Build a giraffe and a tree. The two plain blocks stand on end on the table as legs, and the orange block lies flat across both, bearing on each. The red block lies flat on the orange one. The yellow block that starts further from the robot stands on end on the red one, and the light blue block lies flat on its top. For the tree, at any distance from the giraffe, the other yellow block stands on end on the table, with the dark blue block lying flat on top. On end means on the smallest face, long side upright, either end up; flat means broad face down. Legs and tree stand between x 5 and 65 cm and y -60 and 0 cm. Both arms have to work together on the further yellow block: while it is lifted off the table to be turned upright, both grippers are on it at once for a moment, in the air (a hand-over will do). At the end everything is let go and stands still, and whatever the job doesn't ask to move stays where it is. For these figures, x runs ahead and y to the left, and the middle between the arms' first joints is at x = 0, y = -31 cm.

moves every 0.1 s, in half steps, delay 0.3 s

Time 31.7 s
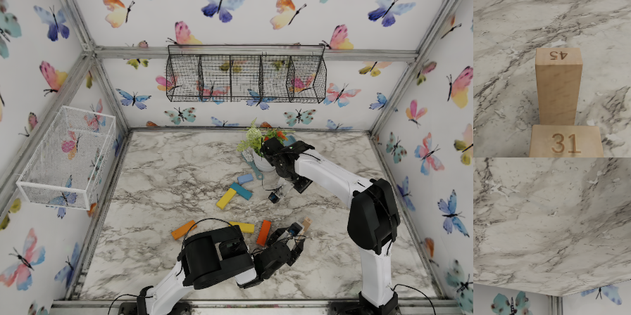C551 R559691376545581538437498578055 L553710335567532568571501429051

L467460441483532529500
L449460436479540540500
L429462432476544548500
R490482495501502504500 L402454440474544552500
R479464489501506507500 L384444445474546555500
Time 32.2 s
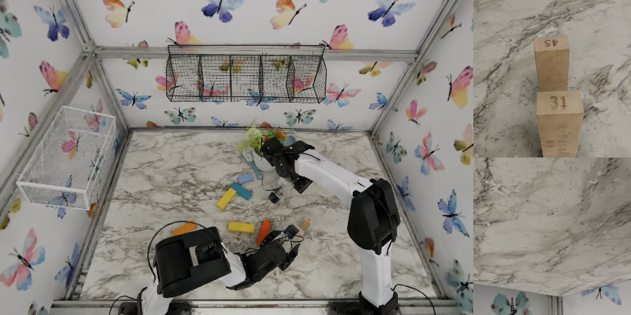C551 R559691376545581538437498578055 L547703329569541560564504424051

R448474471501518523500 L371436448474546555500
R421496453502528536500 L367426449474546552500
R391530428494540545500 L356436446477546550500
R376544417490548549500 L344452441477546547500
R369546418486554550500 L331490433477544547500
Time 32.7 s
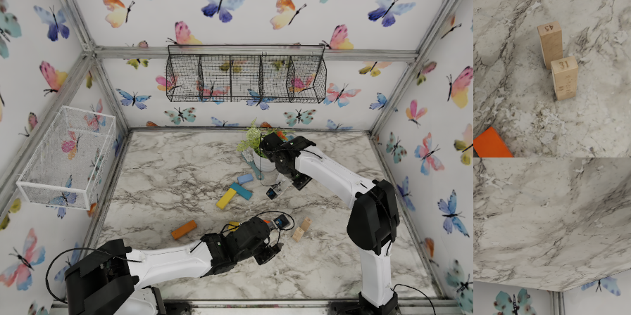C551 R556686375542582539440492580055 L530684324567561541546508412051

R369548415483558547500 L330514429477544544500
R372544413479560543500 L336548426478544538500
R374540411476562540500 L343564428479544534500
R375540410472562535500 L364570434480538529500
R378540410470562532500 L382570436480534523500
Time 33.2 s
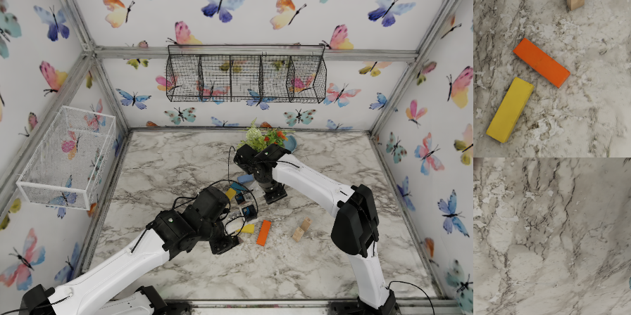C551 R531691361526592528465482592055 L500675322555580525530510405051

R396546421472554525500 L418552447484528515500
R413552432472546520500 L439538458488520508500
R442552453477536513500 L468526467490514501500
R459548472482528510500 L482522473490508498500
R480540480487520506500 L496514474492506497500
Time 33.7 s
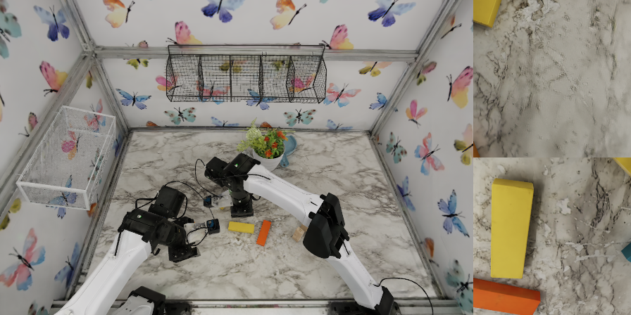C551 R506698348512599512497489599055 L474687317540591512520504402051

R490534485490512504500 L503508476492506494500
R491528490493508504500 L507504478492504494500
R492522491493506504500 L507504478492504494500
R489514494496504504500 L507504478492504494500
R489512494496504504500 L507504478492504494500
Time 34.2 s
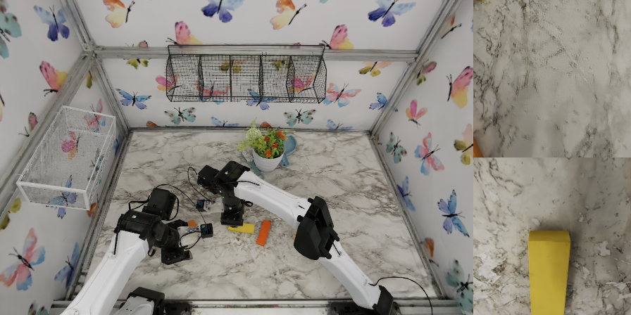C551 R501704344511599503510496599055 L470690316538592510517504402051

R490512495496502504500 L507502481493502495500
R490512495496502504500 L505500488496502496500
R492512497 L505498493
R495512497 L503498497
R497510497
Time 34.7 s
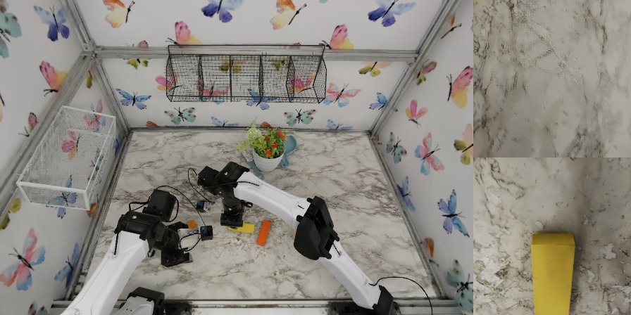C551 R501705343510599502511497599055 L470690314539592507516501401051

R500508497
R501506499
hold
hold
hold
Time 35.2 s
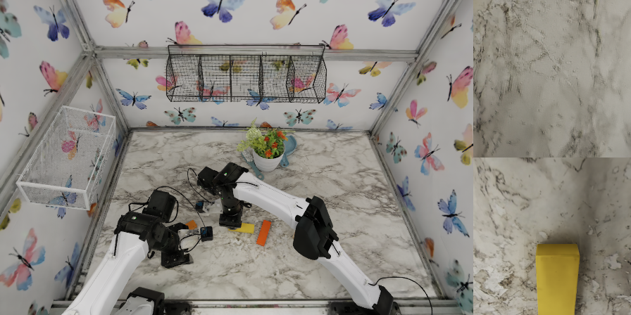C551 R500706343509600500512499599055 L470690313540591506516500401051

hold
R499524508501502501500
R498548515503502503500
R498558515
R495550515505502506500
R492532518507502507500
R493520517507502507500
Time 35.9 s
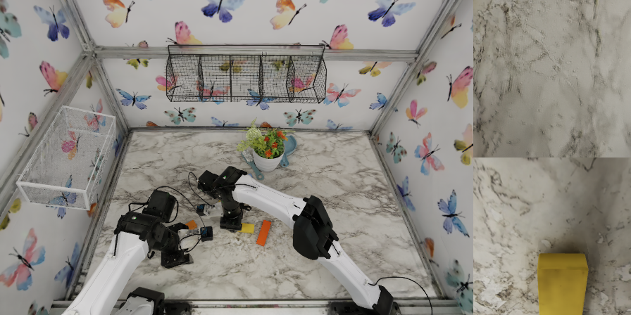C551 R501713342511599499512500599055 L470690313540591506515500401051

R490508516507502507500
R495504515505502506500
R498500513503502503500
R502498509
R502498509
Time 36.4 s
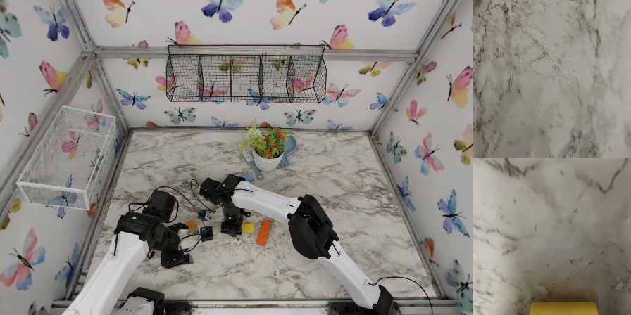C551 R501721342510599499512499599055 L470690313540591506515500401051

R502498509
R502498509
R502498509
R502498509
R502498509
R502498509
R502498509
R502498509
R502498509
R502498509501502501460
R502498509501502501460
R503498503500500500463
R501498499500500500472
R501498499500500500472
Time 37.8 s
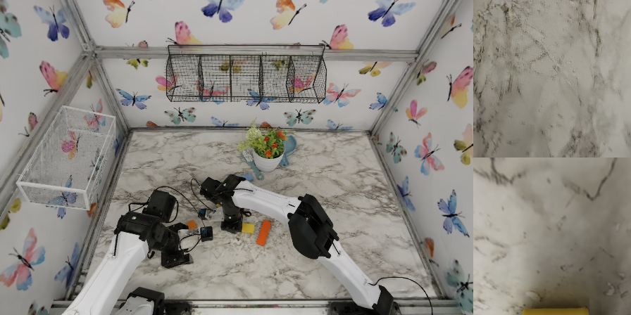C551 R500721343509600500513499599033 L470690313540591506515500401051

R501498499500500500472
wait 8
R503480497
R503460497
R493432501503500513490
R483404505508502527490
R494376535518502554490
R505356563529502575490
R534364587536502586490
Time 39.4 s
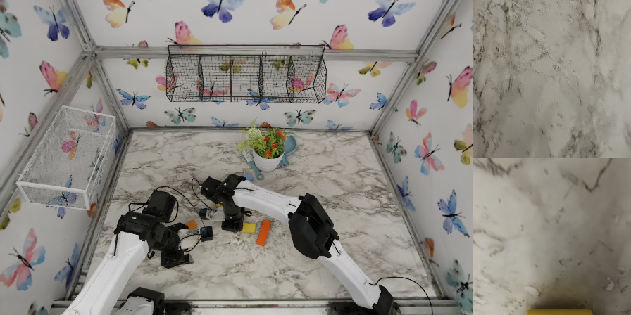C551 R501720343509600499513500599029 L470690313540591506515500401051

R547378605541500589490
R555400601541498586490
R558412596539496583490
R560412592540494582490
R561406590543494582490
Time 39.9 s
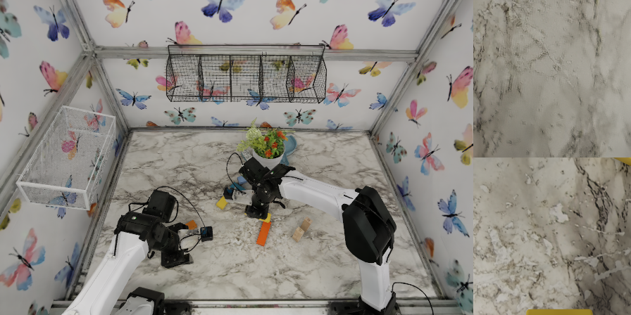C551 R519704353471595511525496597029 L470690313540591506515500401051

R567406588546494582490
R570406585545494581490
R576406585546494579490
R578402586548496578490
R584406586548496575490
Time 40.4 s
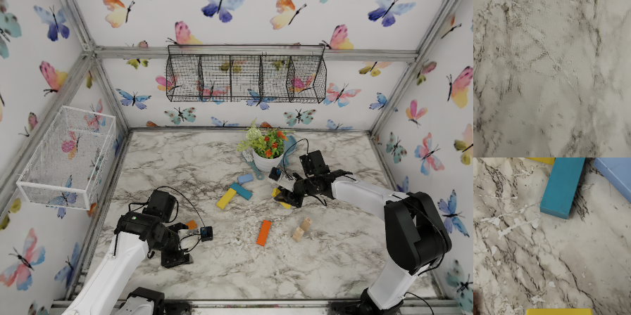C551 R539700367440575526536497593029 L470690313540591506515500401051

R590420583548496572490
R580444576542496562490
R568460568539496553490
R534478550533496540490
R509490537528496531490
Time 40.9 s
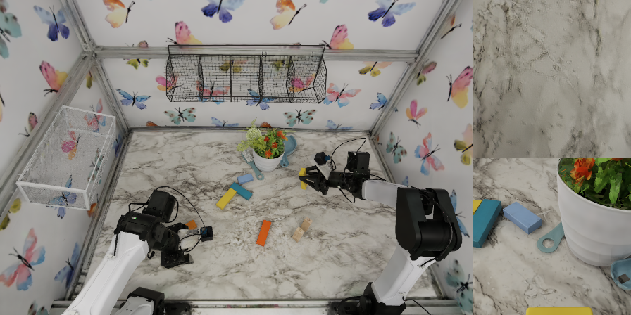C551 R562693384419537545548498588029 L470690313540591506515500401051

R494494524523496520490
R493498514518498514490
R495486510515498508490
R495480507514498504490
R495474507514498501490
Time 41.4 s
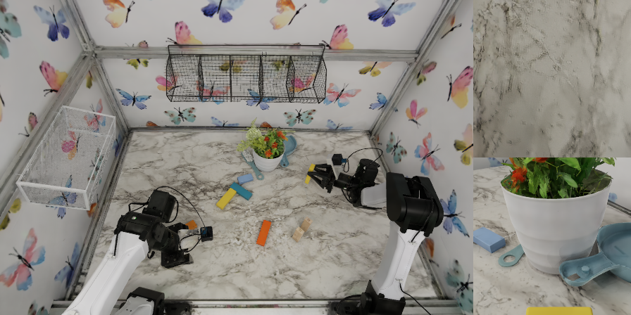C551 R571699392415514551551504586029 L470690313540591506515500401051

R494478505511498501490
R494482505510498499490
R494482505510498499490
R497484505507498499490
R496486504507498499490
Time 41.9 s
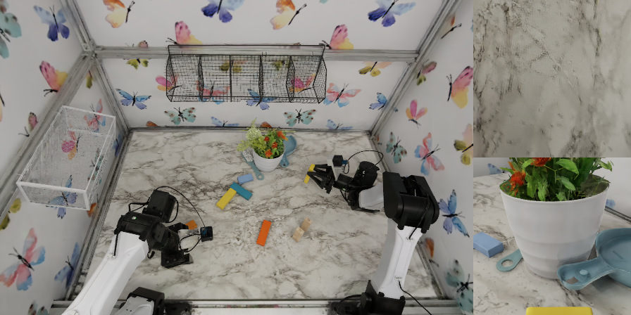C551 R571699392415511551552503585029 L470690313540591506515500401051

R496490504
R497490505
R498492504
R501494504
R500496503
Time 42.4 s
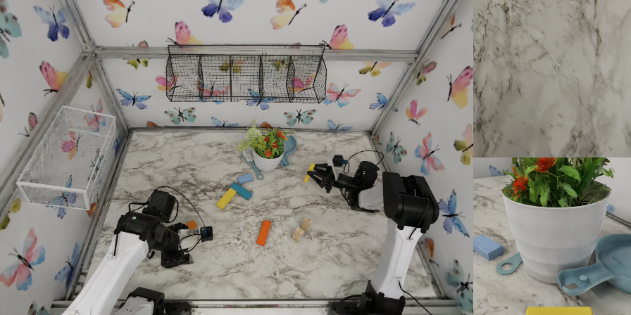C551 R570698392414509551551501586029 L470690313540591506515500401051

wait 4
R490512504 L497484505
R480524507 L492466512
R480532507 L470486548503488500500
R488540505499502501490 L449520575503474500500
R501538504 L426554595500458500500
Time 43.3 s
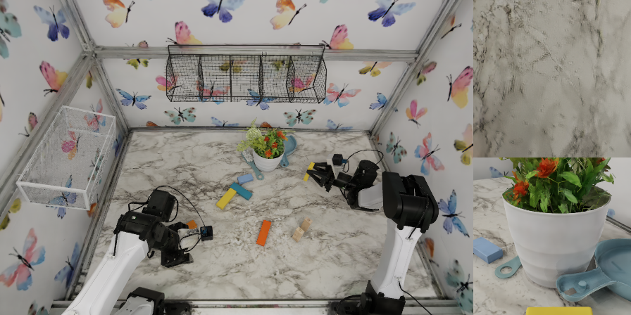C551 R569697393414509550550499586029 L470689314541591508515501401051

R507530505 L419564611504452499500
R507524505 L434570598504454499500
R507522505497504500490 L452572582501460499500
R507520505 L473566554501466499500
R505518503 L481560533500470497500
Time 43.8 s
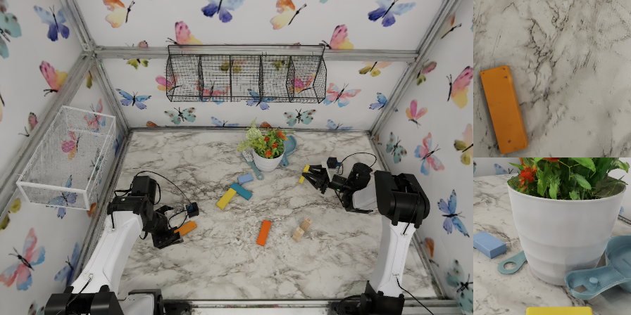C551 R566702393413508549549498587029 L457694333536591519541502409051

R505518503 L488550511499476499500
R507520502 L493542498495482497500
R507518502 L495530494493488498500
R507520502 L496524493493490498500
R504516502497504500527 L496520490494492500500
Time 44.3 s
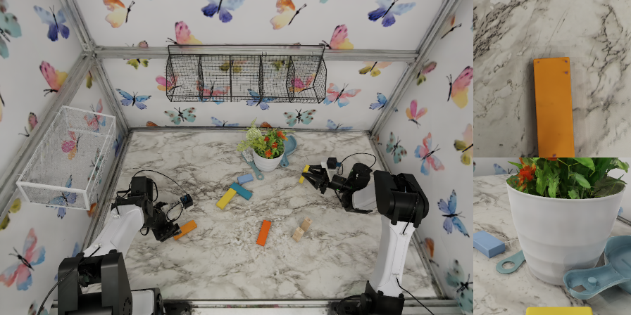C551 R566702393413508549549498587029 L454703339534591524553502415051

R504510502497502500527 L498518489494494500500
R503506500497502500524 L497518487493494498500
L497516487493496498500
L498514489494496500500
L499510493
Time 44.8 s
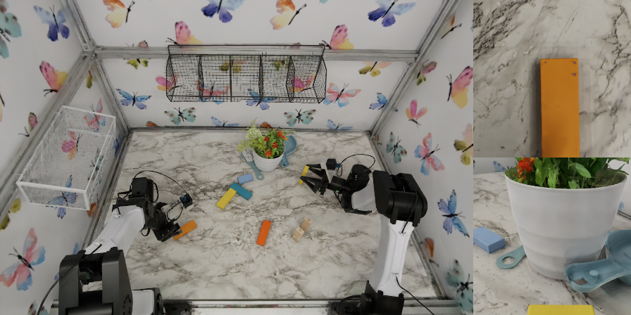C551 R566704393413508549549499587054 L453704340534591525555502417051

L499506496
R510498491500498500500
R522494483501496499500
R540488470502496496500
R554482455502496493500
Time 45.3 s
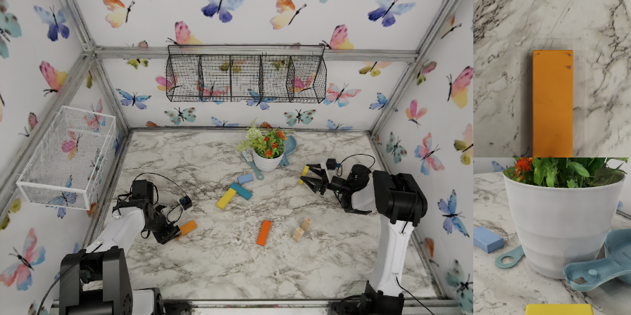C551 R567704393414509549550499587055 L453706339533591523557500418051

R556466437497500484500
R554452428495502473500
R505444421484506466500
R460450415472508466500
R419464414462512467500
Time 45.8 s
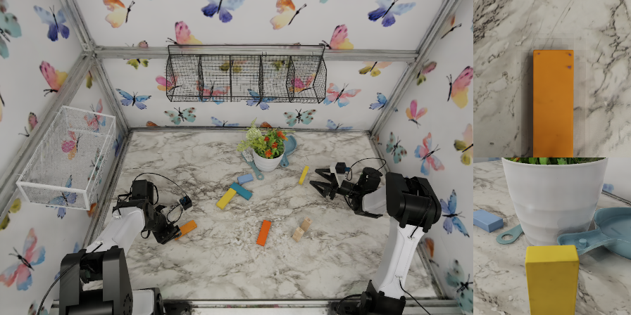C551 R578702387416516553553499585055 L453706339533591523557500418051

R400470423458516465500
R392474441461520462500
R391478455464526462500
R380510473460526461500
R376528492460528458500
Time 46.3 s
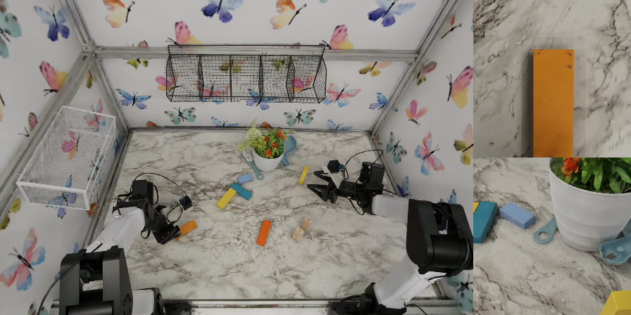C551 R565690374424538552555497583055 L453706339533591523557500418051

R374540515466524458500
R378558525469522458500
R401574526471518461500
R418576525475514466500
R448564519482510473500
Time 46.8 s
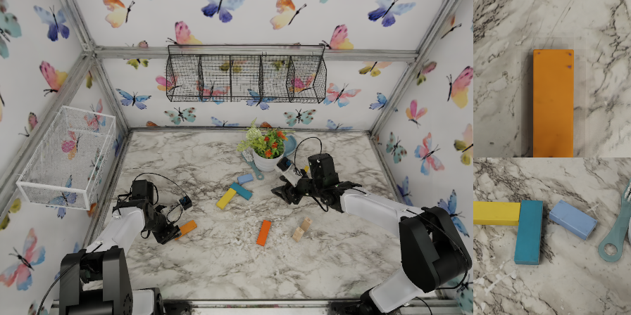C551 R533691370438565544558499582055 L453706339533591523557500418051

R464550516486508481500
R480532507491504490500
R484516503495502494500
R490502501
R489492499
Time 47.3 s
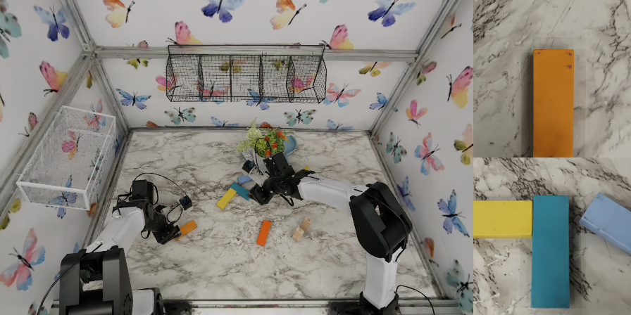C551 R517706374455582535560499580055 L453706339533591523557500418051

R490488504
R490488504
R490486504
R491488502
R491490502
